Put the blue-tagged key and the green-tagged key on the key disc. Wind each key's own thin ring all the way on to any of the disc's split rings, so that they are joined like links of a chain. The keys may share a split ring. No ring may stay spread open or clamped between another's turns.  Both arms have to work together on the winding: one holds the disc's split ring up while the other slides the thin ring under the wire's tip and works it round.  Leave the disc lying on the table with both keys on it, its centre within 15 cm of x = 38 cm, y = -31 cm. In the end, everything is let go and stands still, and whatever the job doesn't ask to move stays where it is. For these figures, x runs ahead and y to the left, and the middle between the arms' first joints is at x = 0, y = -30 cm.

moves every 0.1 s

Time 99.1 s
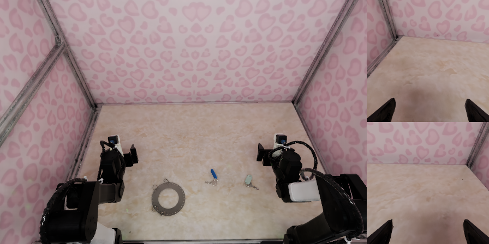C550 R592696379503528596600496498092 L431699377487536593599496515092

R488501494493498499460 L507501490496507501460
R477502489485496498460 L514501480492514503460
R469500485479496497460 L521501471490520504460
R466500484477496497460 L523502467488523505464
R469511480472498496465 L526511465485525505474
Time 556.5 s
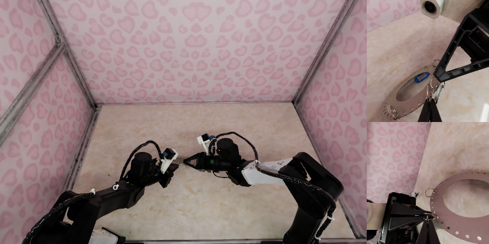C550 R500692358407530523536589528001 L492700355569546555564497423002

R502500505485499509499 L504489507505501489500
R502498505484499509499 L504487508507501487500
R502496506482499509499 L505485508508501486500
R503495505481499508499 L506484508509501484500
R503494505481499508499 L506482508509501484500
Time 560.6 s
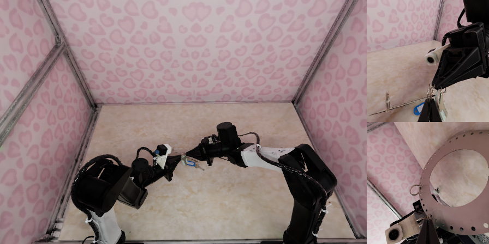C550 R502691366407537509527581447001 L496695363578512562563482424002

R505495501477507495499 L503491504503500494500
R505496500478507494499 L503492504503499494500
R505498499483506495499 L503494503503499496500
R504498498488504497499 L502495502503499497500
R503499498493503498499 L501495502503499498500
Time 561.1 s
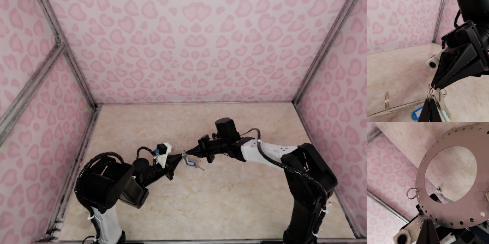C550 R503691367410542507527569432001 L497694364578509562562479424002

R503498498495502498499 L500495502503499498500
R502498498496502499499 L500495502503499498500
R502498498496501499499 L500495502503499498500
R502498498 L500495502503499498500
R502497498 L499495502503499499500
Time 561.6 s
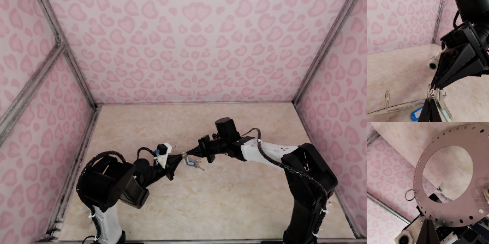C550 R504691366410543507526566429001 L497694363579508561562479424002

R501497498 L499495503503499499500
R500498499 L499495502
L499497502
L498497502
L498498502
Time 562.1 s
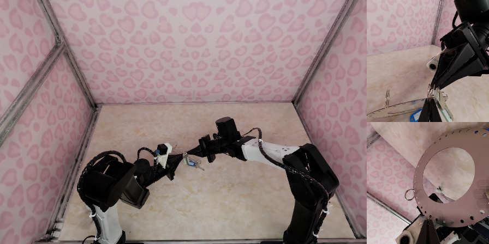C550 R504690366410543507526565429001 L498694364579507561561480424002

L499498502
L499498501
L499498501
L499498501
L499498501
L499498501
L499498501
L499498501
L499498501
L499498501
L499498501
hold
R499500501
R498500502
R497500503
R497502503
R498503503504501500499 L500501498
R499504504508501500499 L500503498498501501500
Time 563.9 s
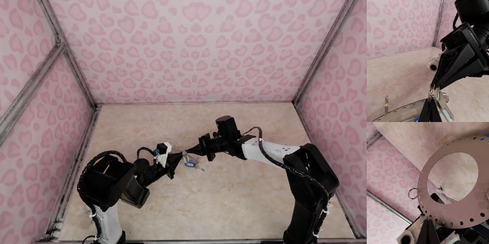C550 R504689367410543508526567430001 L497692364578505563562481424002

R499504505512502500499 L500503498497501502500
R499503505516502500499 L500503497497501502500
R499502504518502499499 L500504496496502503500
R499500502519501498499 L500505496495502503500
R500499501520501497499 L500506495494502504500
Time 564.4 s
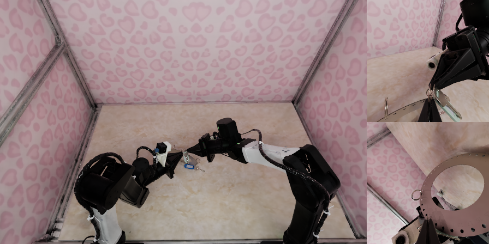C550 R503689368409540514525577441001 L497692364578506563562481424002

R500500500520501497499 L500507494494502504500
R500500499521502497499 L500508494493502505500
R500501499521502497499 L500509493493502505500
R500501499521502497499 L500510493492503505500
R499500499521502496499 L499510493493503504500
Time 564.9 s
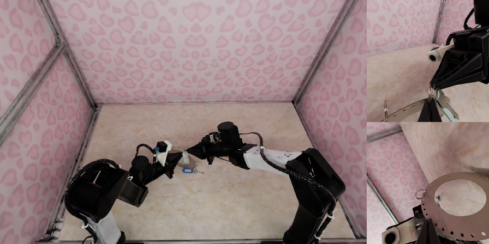C550 R503687367410538522527587459001 L497691364578511562562480425002

R499500499521503497499 L500510493493503504500
R499500499521504497499 L500510492492503504500
R500501500516503498499 L501510492493503504500
R500501501511503498499 L501510493494503503500
R500501502507502498499 L502510494495503503500
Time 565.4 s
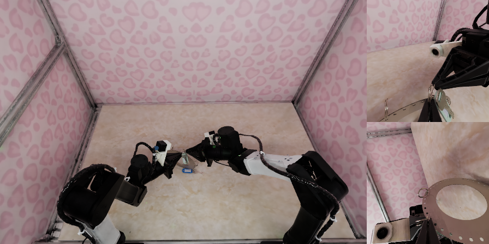C550 R503687366411535528528592474001 L496691363578514561563478425002

R501501501505502498499 L503510494496503503500
R501501501504502499499 L503510494495503502500
R501501501503503499499 L503510494495503502500
R501501501503503499499 L503510494495503502500
R501501502502502499499 L503509495496502502500
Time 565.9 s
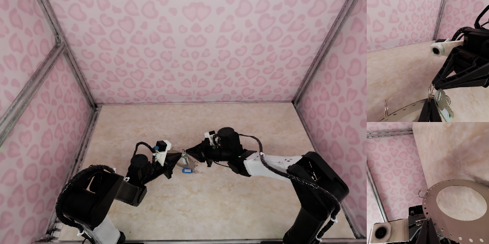C550 R503687366411535530529593476001 L496691363578515561563479425002

R501501502 L502509495496502502500
R501501502 L502509496496502502500
L502509497496502501500
L502509497497501501500
L501508497497501501500
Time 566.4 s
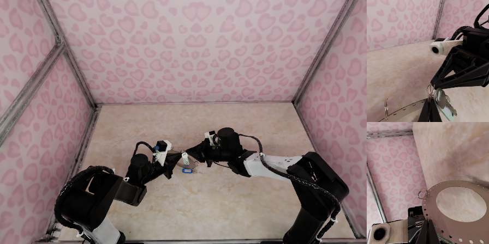C550 R503687366412535531529593477001 L496691362578515560562479425002

L501508497497501501500
L501508498497501501500
L501508498497501501500
L501508498497501501500
L500507498
L500507498
L500507498
L500507498
L500507498
L500507498
L500507498
R501489502503499496499 L501497500497500502500
R502478503506497493499 L502488502496500502500
